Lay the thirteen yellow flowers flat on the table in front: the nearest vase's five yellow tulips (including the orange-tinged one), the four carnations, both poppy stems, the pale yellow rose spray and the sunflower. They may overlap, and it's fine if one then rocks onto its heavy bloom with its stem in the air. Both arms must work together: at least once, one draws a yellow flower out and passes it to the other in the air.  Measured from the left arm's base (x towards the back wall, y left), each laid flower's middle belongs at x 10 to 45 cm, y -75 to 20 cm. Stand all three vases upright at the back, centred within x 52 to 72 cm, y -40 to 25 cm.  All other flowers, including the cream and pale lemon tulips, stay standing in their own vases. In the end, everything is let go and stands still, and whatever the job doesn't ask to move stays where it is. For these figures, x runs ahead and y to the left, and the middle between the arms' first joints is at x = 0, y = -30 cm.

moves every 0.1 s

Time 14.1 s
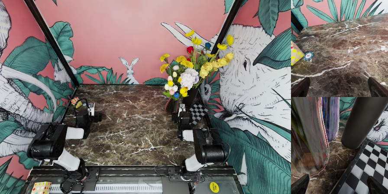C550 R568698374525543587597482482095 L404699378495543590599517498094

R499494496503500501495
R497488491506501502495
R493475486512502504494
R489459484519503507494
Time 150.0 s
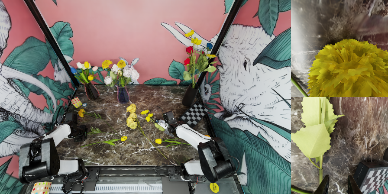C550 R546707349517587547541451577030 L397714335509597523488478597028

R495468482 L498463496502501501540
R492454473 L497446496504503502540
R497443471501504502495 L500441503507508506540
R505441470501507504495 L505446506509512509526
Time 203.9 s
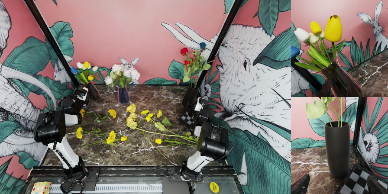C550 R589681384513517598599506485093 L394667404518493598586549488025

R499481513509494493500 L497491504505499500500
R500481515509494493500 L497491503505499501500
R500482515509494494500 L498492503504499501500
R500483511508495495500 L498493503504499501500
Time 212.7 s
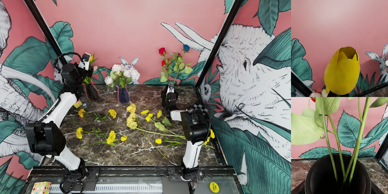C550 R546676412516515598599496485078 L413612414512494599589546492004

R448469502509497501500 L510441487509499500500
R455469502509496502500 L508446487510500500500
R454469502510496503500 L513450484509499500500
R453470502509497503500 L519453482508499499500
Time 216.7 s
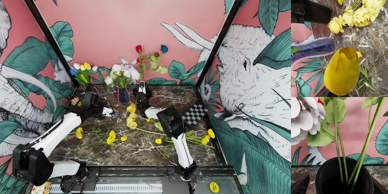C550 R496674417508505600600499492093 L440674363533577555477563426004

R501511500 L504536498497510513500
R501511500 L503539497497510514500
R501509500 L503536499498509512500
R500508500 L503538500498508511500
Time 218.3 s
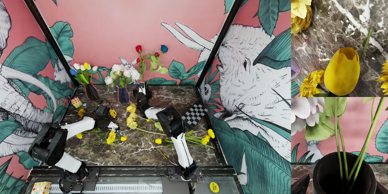C550 R496676417509508599600498492093 L439710357519590540450544425004

L506509511505500497500
L506511509504500497500
L506513508503501497500
L506512506502501497500
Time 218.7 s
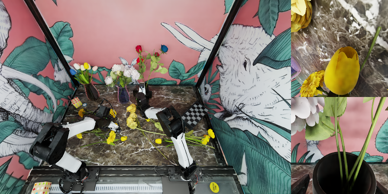C550 R496676417509508599600498492093 L439711358519589542450546426004

L506510504502501497500
L506509503501501497526
L506509502501501497526
L506507503501501497517
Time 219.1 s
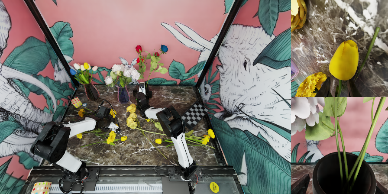C550 R496676417509508599600498492093 L439713358518589541450545426028

L506503505502501496500
L507501506503500496500
L506499506503500497500
L504498504
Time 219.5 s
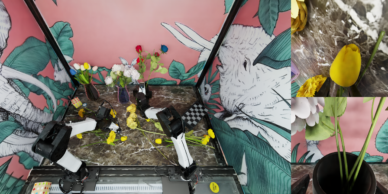C550 R496676417509508599600498492093 L440714359521588543450547427028

L502498503
hold
hold
hold
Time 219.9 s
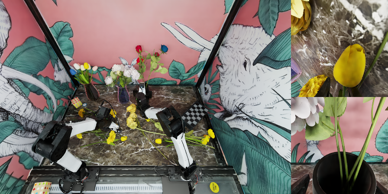C550 R496676417509508599600498492093 L440713359522587544451548428028

hold
R500499491 L498493495
R499499482 L496485491
R498496469 L492472487500499498514
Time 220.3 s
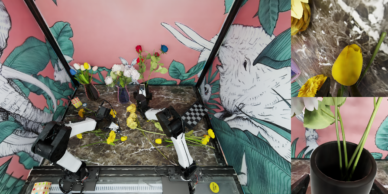C550 R497682414509512599600494492093 L440712358521588543451548427031

R495482460503500502500 L490460486502497497514
R495466457507500505500 L488457485502496496508
R502453458508501507500 L488465489503494494500
R509451459507501508500 L487472495503492492500
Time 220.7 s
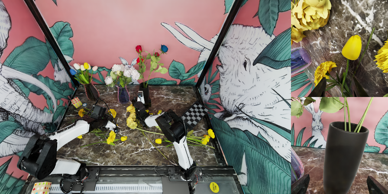C550 R495684400506514599599491495093 L438700355525584548456554428042

R514456459504501507500 L488475500504490490500
R512463471503502507500 L491483500503492492500
R516468473501501506500 L492483502504492491500
R522474472498500504500 L492481505505491490500
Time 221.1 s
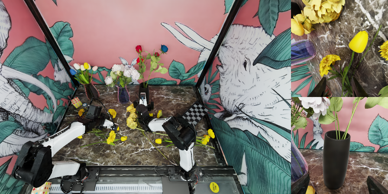C550 R499677390506514599600494495093 L436695356527580553467559427042

R529477466496500503500 L490476509507490489500
R522476474497500504500 L493477509507492491500
R522475477498499504500 L493477511508492490500
R526480476496498503500 L493477513508491489500
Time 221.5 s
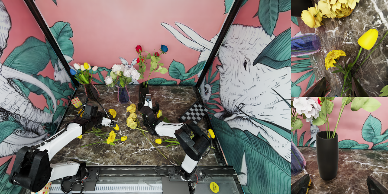C550 R506672381506518598600495495093 L434690358529576558478565427042

R531484470494497502500 L491474515509490488500
R525483477496498503500 L493476513509492490500
R526482479497498503500 L493475514509492490500
R527487477495498502500 L492475516510491489500
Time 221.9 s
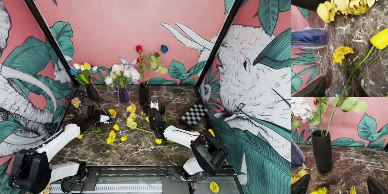C550 R515667373504522598600496497093 L432686362531570565491570429042

R534489472494497501500 L490474518510489488500
R526487477496498502500 L492476515510491490500
R526488477496497502500 L492475516510491490500
R526492475495497501500 L491473518511491490500
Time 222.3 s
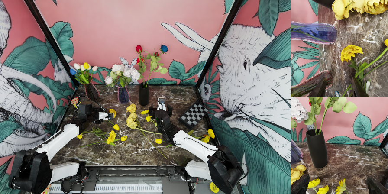C550 R524663366502525597600497498093 L430682366531563571504574433042

R533493470494497500500 L489471520512490488500
R525491476495497501500 L490475517510491490500
R524492475495497501500 L490475518510491490500
R525496473494497500500 L490476519510491490500
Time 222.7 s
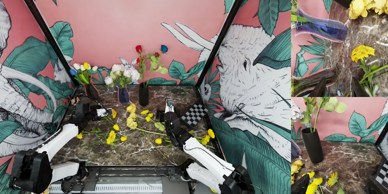C550 R533660359501528596600498499093 L428678370530556578517577438042

R530495468494497500500 L488475522511489489500
R524494473495497500500 L489478519510491491500
R523497472494497499500 L488476521510490490500
R523499471493496498500 L486474523511489489500
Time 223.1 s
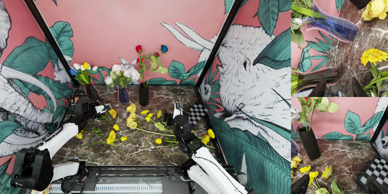C550 R543657351501531595600500499093 L426674375529549583529578444042

R527495468494497498500 L484473525512488488500
R524489469497497499500 L481467530514486486500
R519487472498496500500 L478461534516483484500
R509488481499495500500 L476457538518481482500
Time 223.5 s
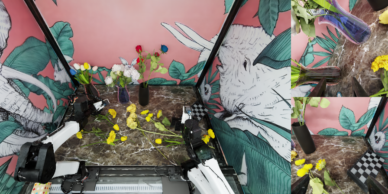C550 R552656344504534594600500496093 L422672381525541588545576452042

R501492489499495500500 L474451540520480481500
R495492493500495500500 L472447541521480480500
R496489494502496500500 L471446540522479480500
R498486495503497500500 L470447539522479480500
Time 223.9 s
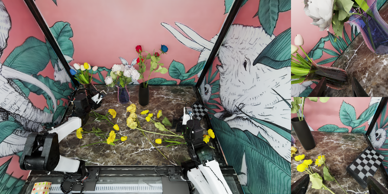C550 R552658342502538592600499499093 L418666392516527595565570469042

R498485496504498500500 L470448537521479480500
R499485497504498501500 L469450535521479480500
R500489498503499501500 L467450534521478480500
R500495499 L467452533521478480500
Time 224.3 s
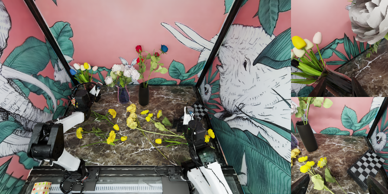C550 R552654341499535594600499501093 L412659403503514599580559490042

L466454533521478480500
L467456531521479481500
L470460527520480482500
L474465519517483485500
